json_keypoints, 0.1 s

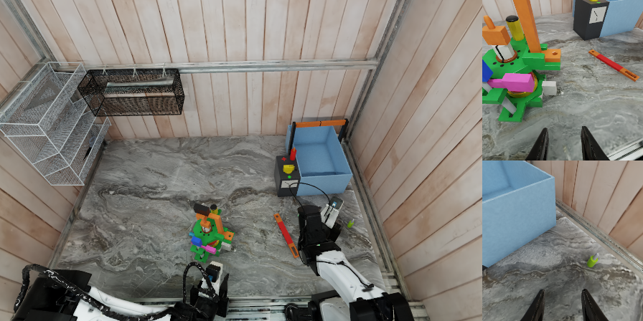R 278 -374 100, 65 -57 -50, -65 -76 2, 38. L 103 -19 114, 86 -30 -42, -33 -94 0, 32. Camera -115 -96 903, 63 1 -78, -2 -100 -3
{"right": {"points": [200.1, -305.5, 159.9, 296.9, -352.0, 99.0, 259.3, -395.9, 100.3]}, "left": {"points": [0.2, 17.0, 164.2, 94.5, -43.3, 113.6, 111.5, 5.6, 113.5]}}

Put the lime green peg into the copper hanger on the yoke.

{"right": {"points": [204.8, -323.2, 136.9, 291.6, -396.9, 89.1, 243.9, -430.3, 89.5]}, "left": {"points": [0.2, 16.9, 164.2, 94.5, -43.6, 113.7, 111.6, 5.8, 113.6]}}
